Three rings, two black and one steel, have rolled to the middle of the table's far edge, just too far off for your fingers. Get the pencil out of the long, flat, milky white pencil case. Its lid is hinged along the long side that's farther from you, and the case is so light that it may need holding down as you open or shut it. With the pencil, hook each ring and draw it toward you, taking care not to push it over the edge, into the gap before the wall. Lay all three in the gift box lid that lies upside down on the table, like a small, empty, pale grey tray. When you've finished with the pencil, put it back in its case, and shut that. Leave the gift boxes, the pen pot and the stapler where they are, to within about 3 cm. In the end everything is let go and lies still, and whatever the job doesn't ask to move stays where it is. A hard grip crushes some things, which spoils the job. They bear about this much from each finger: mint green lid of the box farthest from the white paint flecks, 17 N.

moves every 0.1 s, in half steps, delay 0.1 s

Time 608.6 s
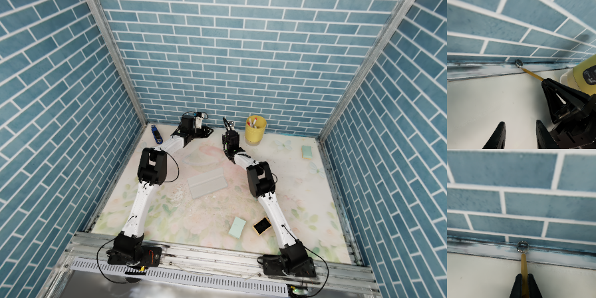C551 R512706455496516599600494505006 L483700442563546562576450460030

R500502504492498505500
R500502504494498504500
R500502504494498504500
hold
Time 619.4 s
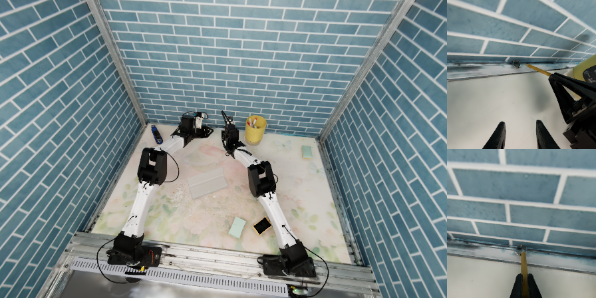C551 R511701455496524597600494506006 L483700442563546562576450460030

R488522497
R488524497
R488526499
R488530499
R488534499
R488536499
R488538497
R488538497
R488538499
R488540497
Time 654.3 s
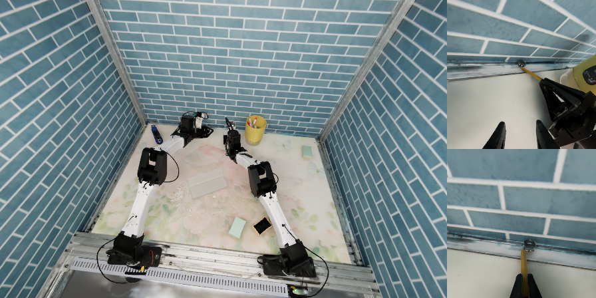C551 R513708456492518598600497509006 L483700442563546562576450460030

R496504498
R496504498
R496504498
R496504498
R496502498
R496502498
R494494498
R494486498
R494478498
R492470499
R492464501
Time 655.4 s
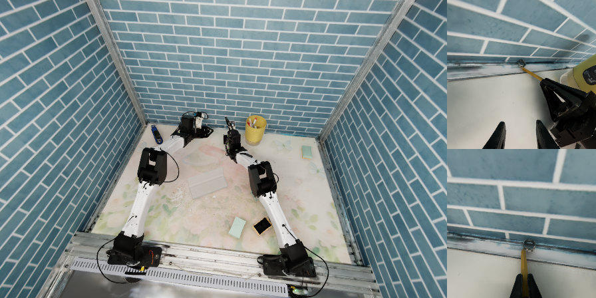C551 R513708456492519598600496509006 L483700442563546562576450460030

R492456505504500502496
R495452506506502502496
R497448510508502503496
R501450512510502503496
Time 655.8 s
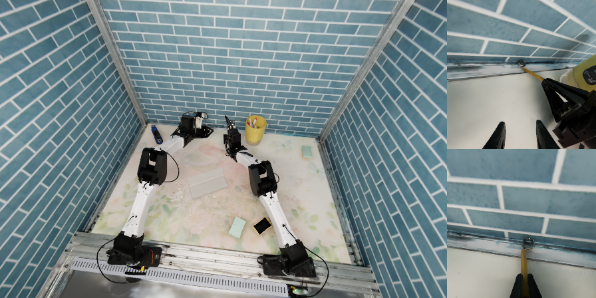C551 R513707455492522597600496509006 L483700442563546562576450460030

R503450514510504503496
R505456514512504503496
R505460516512504505496
R505464516514504505496
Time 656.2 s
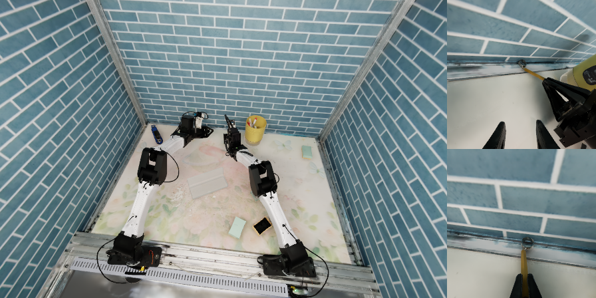C551 R513707455493524597600495508006 L483700442563546562576450460030

R505468518514504505496
R505476518516502505496
R503482518517502507496
R501486518519502507496
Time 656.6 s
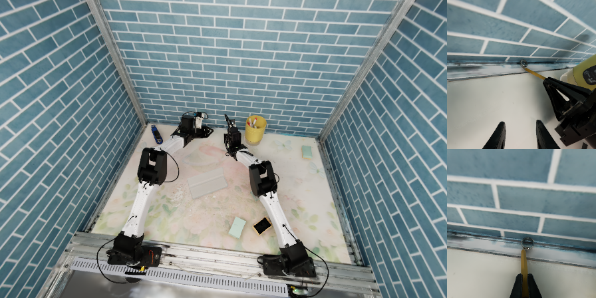C551 R514707455495525597600494507006 L483700442563546562576450460030

R499490516519500507496
R497494516517500507496
R497498514517500507496
R497502514517500507496
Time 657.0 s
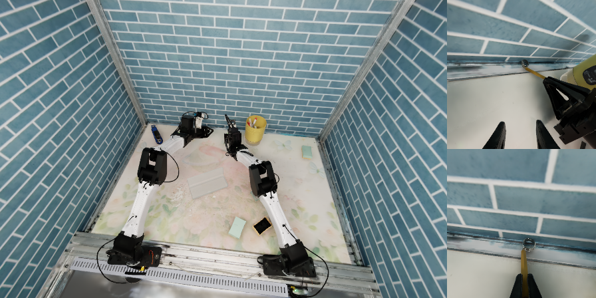C551 R515707456495524597600494506006 L483700442563546562576450460030

R497506514514500505496
R497506514514500505496
R497508514512500505496
R499508512512500505496
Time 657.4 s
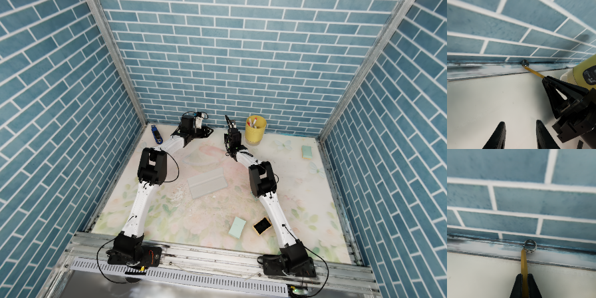C551 R515708456495522597600495506006 L483700442563546562576450460030

R499506512510500505496
R499506510510498503496
R499506510510498503496
R499506510510498503496
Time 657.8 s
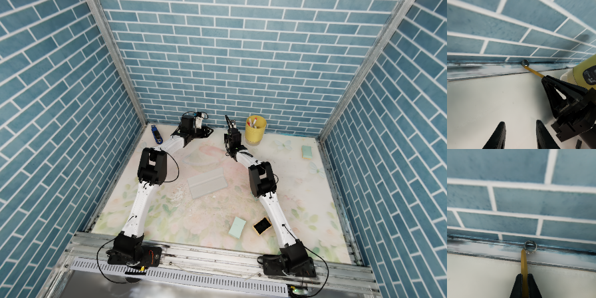C551 R515708457496522598600495506006 L483700442563546562576450460030

R499506508508498503496
R498504504506498502496
R496502502
hold
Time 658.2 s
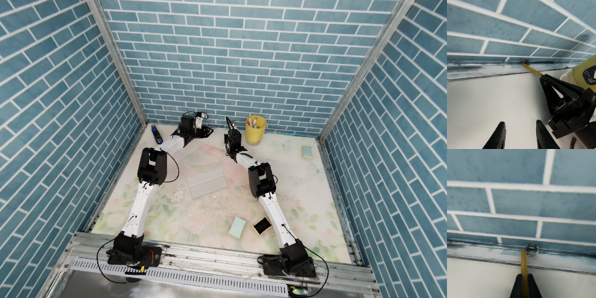C551 R515708458496517598600496505006 L483700442563546562576450460030

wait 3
R498492498
R496482498502500502496
R496474498
R494468496504500502496
R494462496506500502496
R494456496506500504496
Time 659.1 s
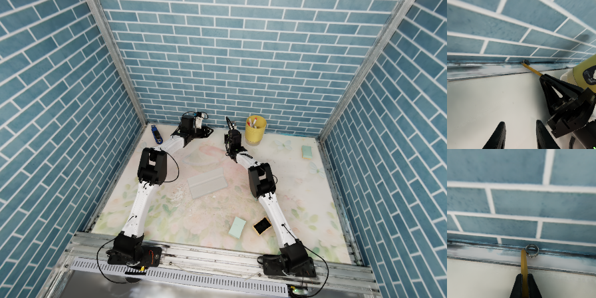C551 R515708458495517599600497505006 L483700442563546562576450460030

R492452497506500504496
R492446497506500502496
R492444497506498502496
R492442497506498504496
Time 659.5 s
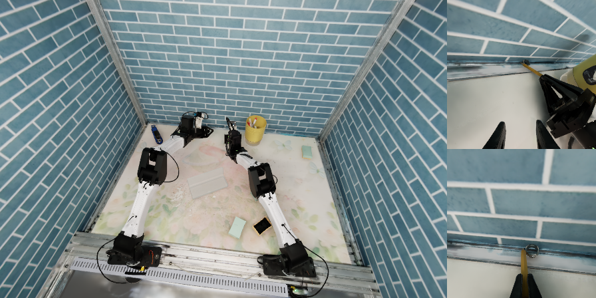C551 R515709458495516599600497505006 L483700442563546562576450460030

R492442497506500504496
R492440497506500502496
R492440497506500502496
R490440497506500502496
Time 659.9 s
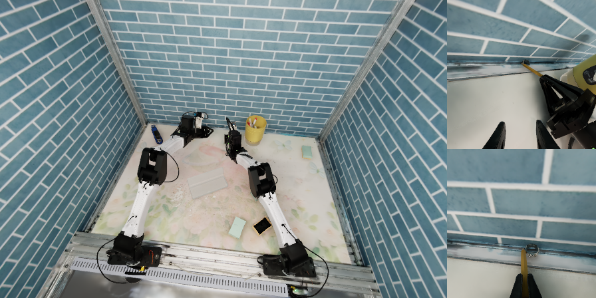C551 R515709458495515599600497505006 L483700442563546562576450460030

R492440499506500504496
R490440499506498504496
R494442500506500504496
R494444502508500503496
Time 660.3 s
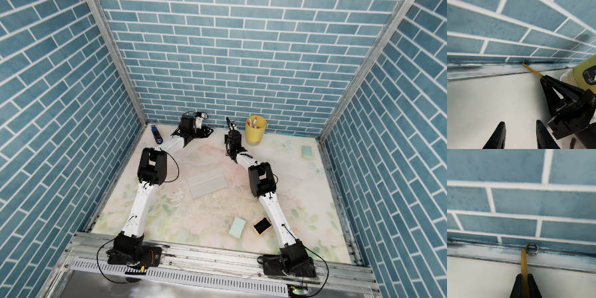C551 R515708457495517599600497506006 L483700442563546562576450460030

R496448504510500503496
R498462504508500503496
R498478502506500502496
R500492502
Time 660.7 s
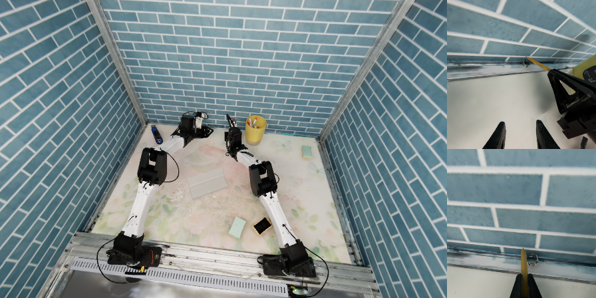C551 R515702458495515599600497506006 L483700442563546562576450460030

hold
hold
hold
hold
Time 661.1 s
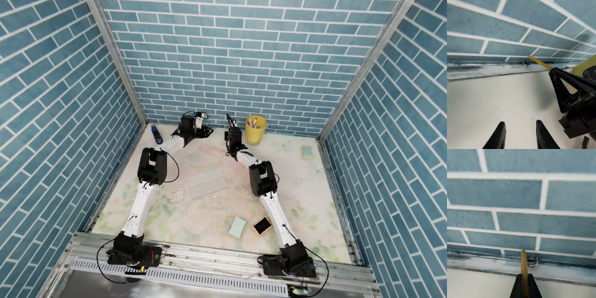C551 R515701458495514599600498506006 L483700442563546562576450460030

R500504500
R500506500
R500506500
R500508500
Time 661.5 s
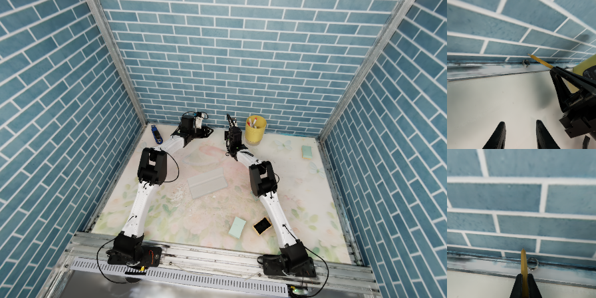C551 R515700458495512599600498506006 L483700442563546562576450460030

R500508500
R502506500496502498496
R504504500496506496496
R508504497494508496496
R510502497494510496496
R510502497494510498496
R510498497494510498496
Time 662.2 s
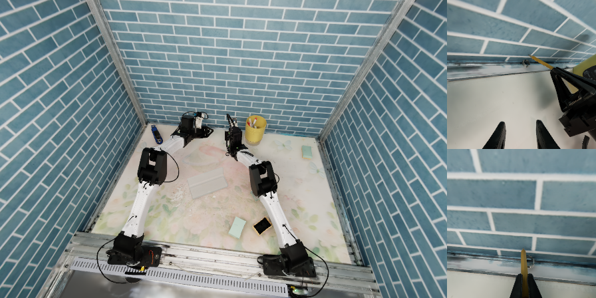C551 R516701458498514599600497503006 L483700442563546562576450460030

R508498497496510500496
R506498498496510500496
R504500498498508502496
R502504498498506502496
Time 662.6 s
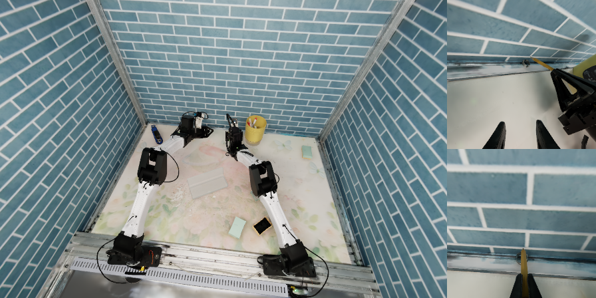C551 R518703457502516599600495499006 L483700442563546562576450460030

R498508498
R498514498
R496518498
R496522498
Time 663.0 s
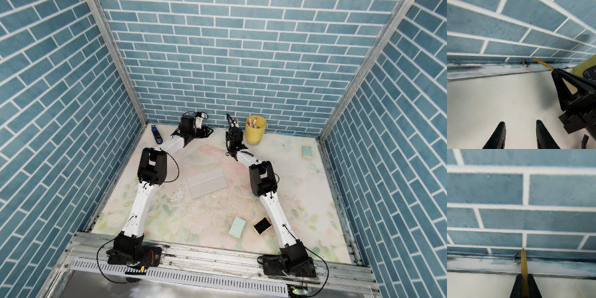C551 R519702457503516599600495497006 L483700442563546562576450460030

R496528498
R496532498
R496536498
R496540500
R496546500
R496550500
R496546498
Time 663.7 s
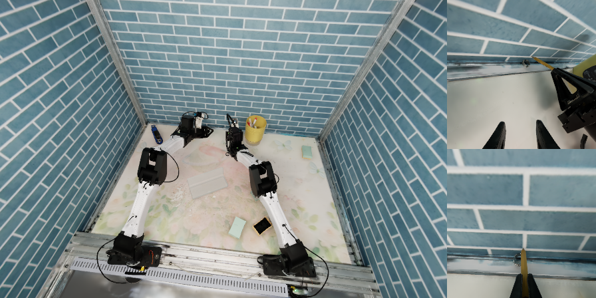C551 R519703458503515599600496497006 L483700442563546562576450460030

R496538498
R496532498
R496530498
R498530498
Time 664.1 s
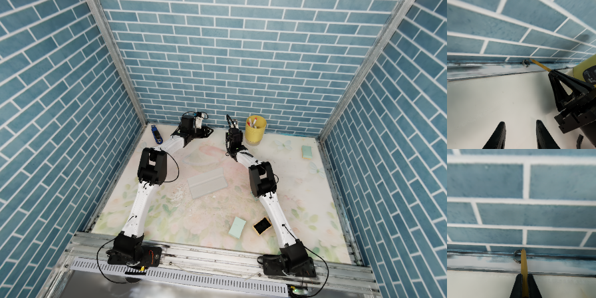C551 R519705458503516599600495497006 L483700442563546562576450460030

R496528498
R496522498
R496512498
R496512496
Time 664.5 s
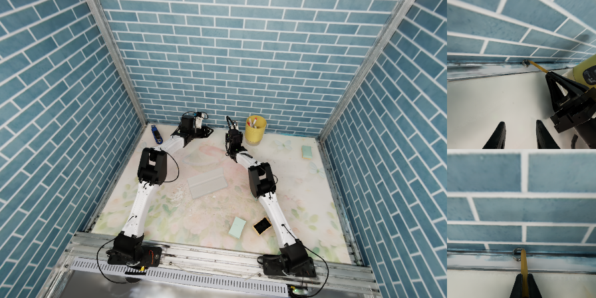C551 R519707458504515599600497496006 L483700442563546562576450460030

R498512496
R500512498
R500512498
R500512498
R500510498
R500510498
R500510498
R500510498
R500510498
R500510498
R498508496
R496504496
R494504496
R494502495
R492502495
R489502493
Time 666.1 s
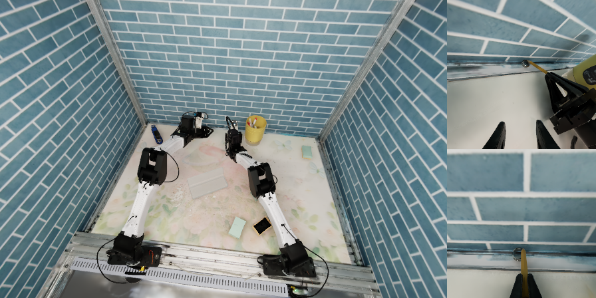C551 R518707458504515599600497496006 L483700442563546562576450460030

R490504495
R490504495
R492506495
R494508496
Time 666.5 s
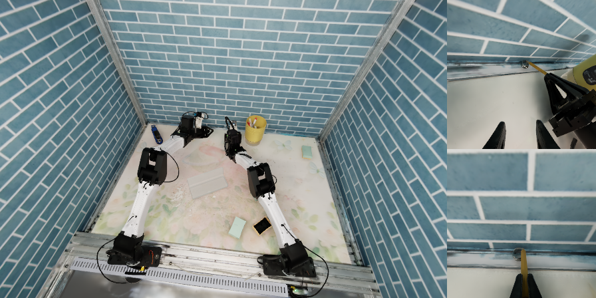C551 R517707457504515599600497496006 L483700442563546562576450460030

R496510496
R496510496
R496510496
R496510496
R498510496
R498510496
R498510498
R498510498
R498510498
R500510498
R500510498
R500510498
R500510498
R500508498
R500510498
R500510498
R500508498
R500508498
R500508498
R500508498
R500502500
R500494500500500500496
R500488500
R500484500502500500496
R500480500
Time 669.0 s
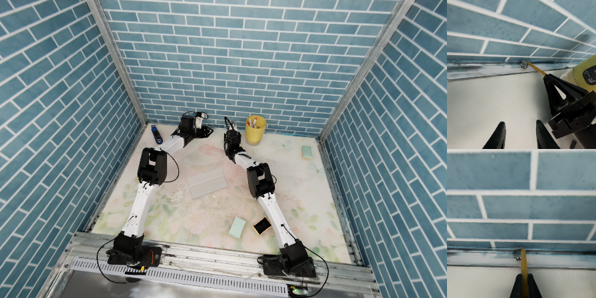C551 R516707457504515599600497496006 L483700442563546562576450460030

R498474500
R498472498502500502496
R498468498
R498466498
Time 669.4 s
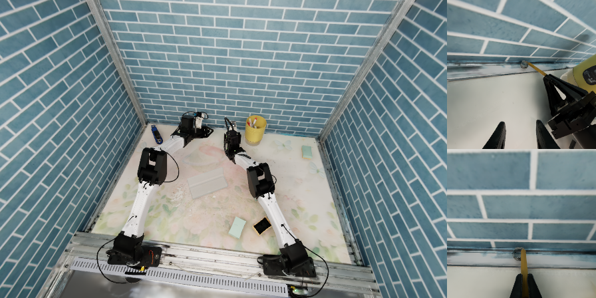C551 R516707457504514599600497496006 L483700442563546562576450460030

R498464500504500502496
R500464500
R500464500
R498464502
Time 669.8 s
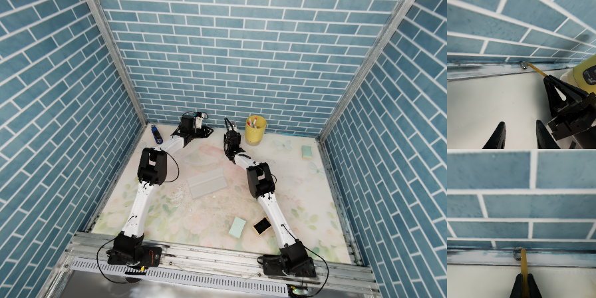C551 R516707456504514599600498496006 L483700442563546562576450460030

R500464502
R500464502
R498464502
R500466504
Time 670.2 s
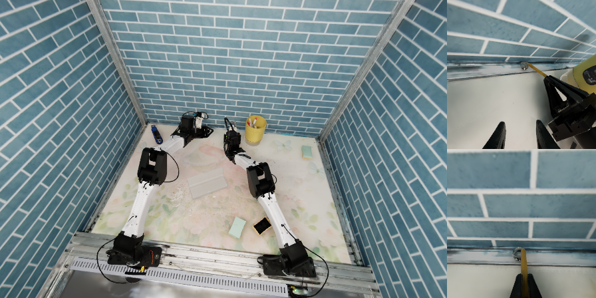C551 R516707456504514599600497496006 L483700442563546562576450460030

R500466504
R500468506506500502496
R500468506508500501496
R500470506508500501496
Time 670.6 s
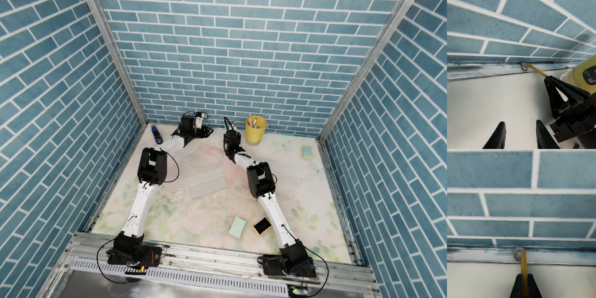C551 R516707456504516599600497496006 L483700442563546562576450460030

R500470506508500501496
R500470506508500501496
R500470506508500501496
R500472506508500501496
R500472506508500503496
R500472506508500503496
R500472506508500501496
R502474504506500502496
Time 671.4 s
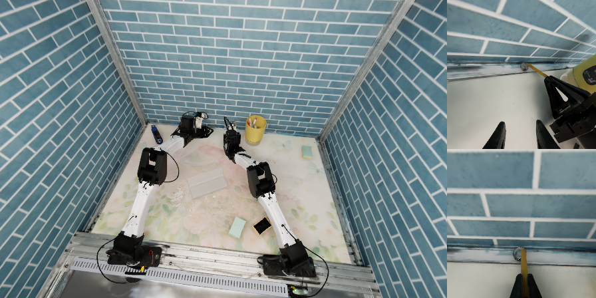C551 R516706456504516599600497497006 L483700442563546562576450460030

R502478504506502502496
R502482504
R502486502
R502490502
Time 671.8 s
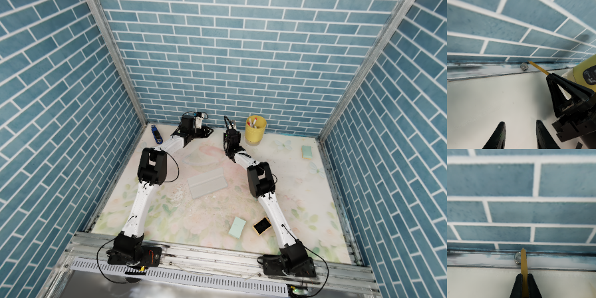C551 R515704456503514599600497497006 L483700442563546562576450460030

R504496500
hold
hold
R502504500
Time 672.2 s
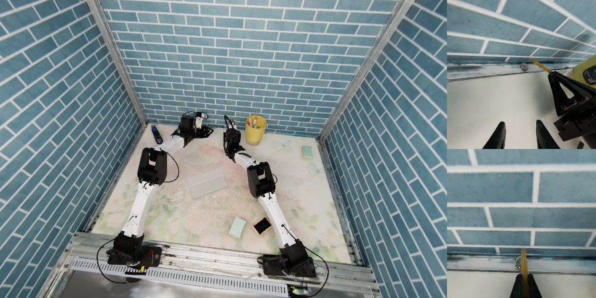C551 R515703457504513599600498497006 L483700442563546562576450460030

R502506500
R502508498
R500508500
R500508498
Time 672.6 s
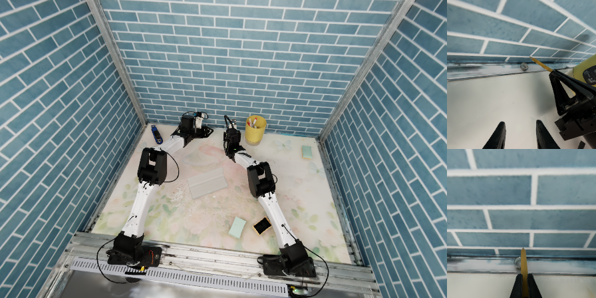C551 R516702457504512599600498496006 L483700442563546562576450460030

R500508498
R498510496
R494510495496498496496
R491510493496498496496
R489508493494498496496
R489508493494500498496
R487508491492500499496
R489512491492498499496
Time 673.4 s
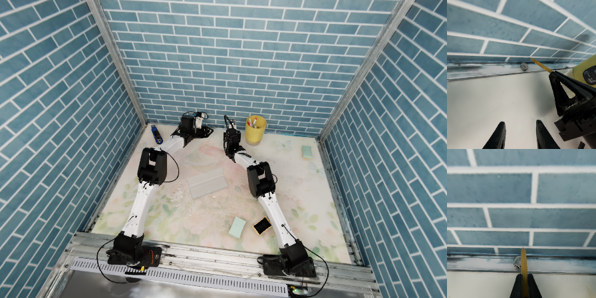C551 R516703456504513599600497496006 L483700442563546562576450460030

R489512493492498499496
R494516495492498499496
R494522495492498499496
R494526495492498501496
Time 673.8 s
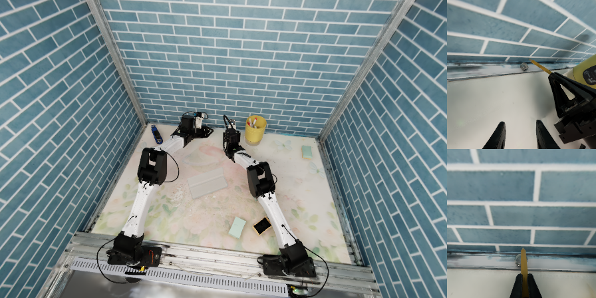C551 R515703456505515599600496496006 L483700442563546562576450460030

R494530495494498500496
R494532495494498500496
R494536495494498500496
R494540495494498500496
R492544497494498500496
R494544496494498500496
R494544496494498500496
R494544496494498500496
R494544496494498500496
R494544496494498500496
R494542496494498500496
R494540496494498500496
R494532496
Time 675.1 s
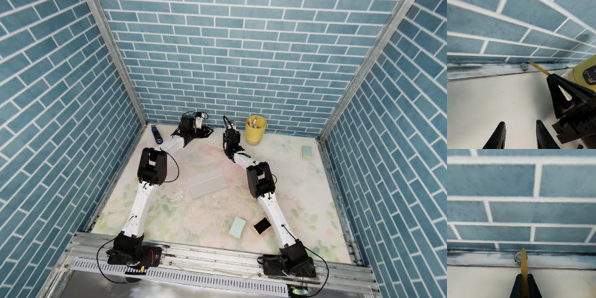C551 R515704456505515599600496496006 L483700442563546562576450460030

R494518496
R496504498
R498506498
R498506498
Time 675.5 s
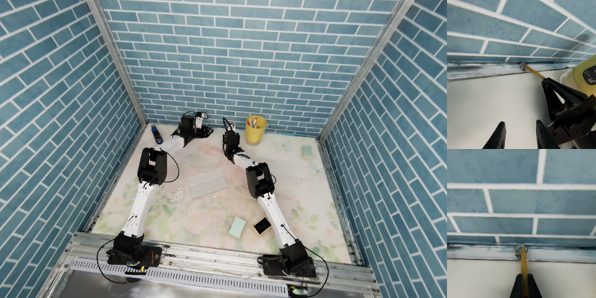C551 R514708456504517599600497497006 L483700442563546562576450460030

R500504498
R500504500
R500504498
R500504498
R500506498
R502504500
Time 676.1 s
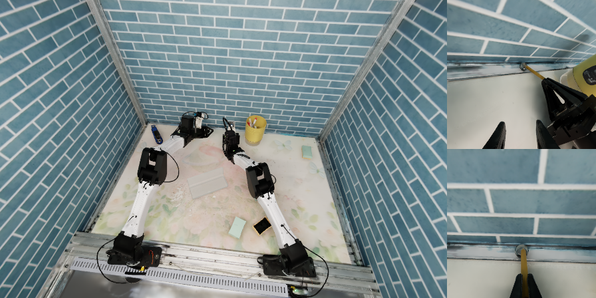C551 R514708456504517599600497497006 L483700442563546562576450460030

R502504500
R500504498
R502506500
R502508502
R504508504498498500496
R504510506
R506510505498496500496
R509512507
R513512507
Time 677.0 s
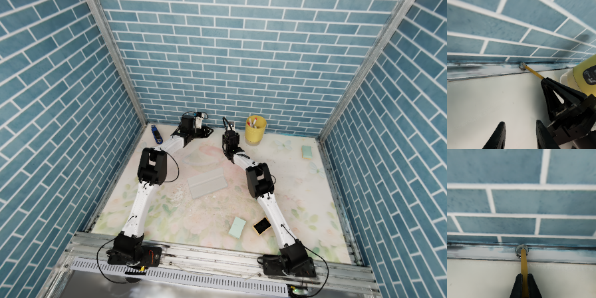C551 R514708456503517599600497498006 L483700442563546562576450460030

R515512509498496498496
R515512509
R515512509
R517512509496498498496
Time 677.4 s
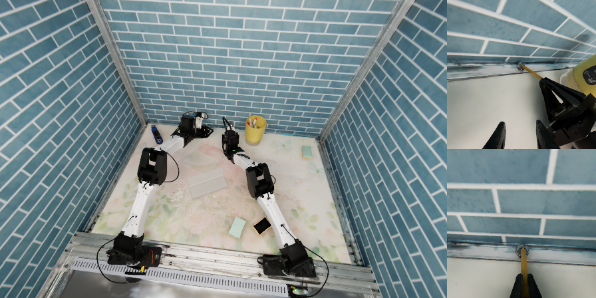C551 R512708456500517599600498500006 L483700442563546562576450460030

R521512510496498496496
R523512510496498496496
R525512510
R525510510498498496496
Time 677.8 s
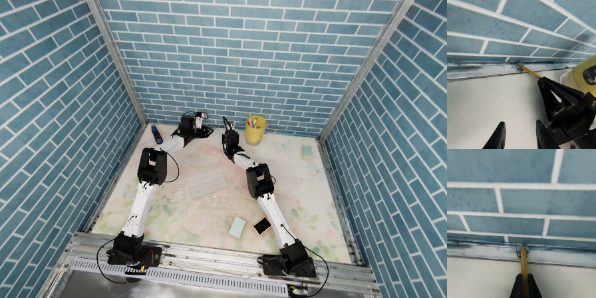C551 R512708457498518598600498503006 L483700442563546562576450460030

R525510510
R525510512498498496496
R525510512
R525510510
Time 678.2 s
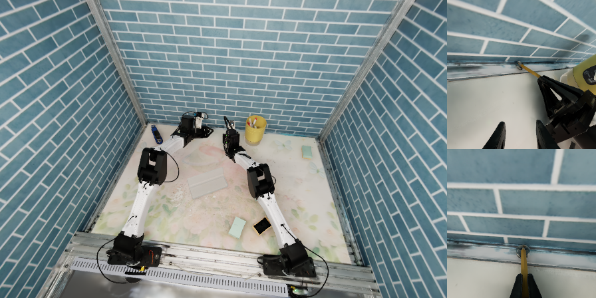C551 R512708458496518598600499505006 L483700442563546562576450460030

R523510508
R523510506
R523510506
R522510504
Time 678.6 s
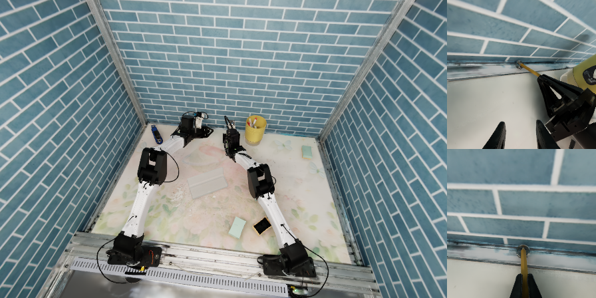C551 R513708458495518598600499505006 L483700442563546562576450460030

R520510504
R516510503
R508510501
R504510500
